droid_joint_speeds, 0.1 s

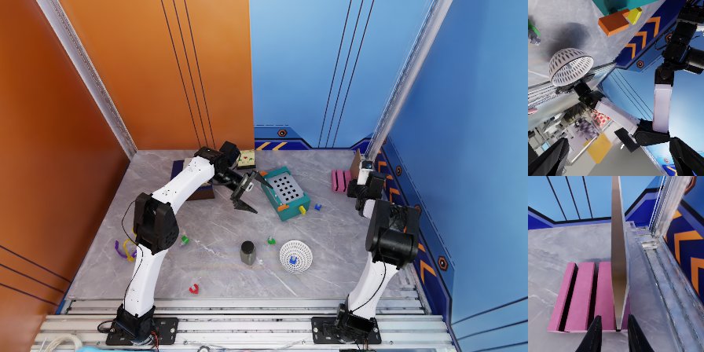R joints -18 113 62 21 -10 -6, 512 -442 85, 86 -10 -49, -12 -99 -1, 23. L joints -28 132 126 -74 67 -60, 345 -52 207, -36 -84 -40, 59 -54 61, 91. Camera -134 -58 879, 65 0 -76, 0 -100 0

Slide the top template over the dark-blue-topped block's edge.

[-0.03, -0.19, -0.11, -0.12, -0.02, -0.03, 0.74, 0.24, -0.11, -0.06, -0.07, -0.10, 0.27, 0.00]
